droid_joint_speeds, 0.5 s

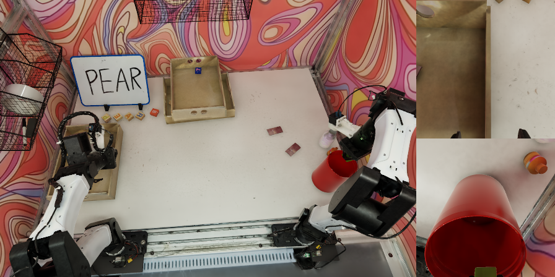R joints -34 80 76 -84 1 -59, 194 -437 178, 2 -2 -100, 42 -91 3, 13. L joints 12 59 31 -21 7 9, 284 339 101, 65 1 -76, 2 -100 1, 39. Camera -136 -4 870, 51 -1 -86, -5 -100 -2

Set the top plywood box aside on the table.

[0.00, 0.00, 0.00, 0.00, 0.00, 0.00, 1.00, 0.00, 0.00, 0.00, 0.00, 0.00, 0.00, 0.60]
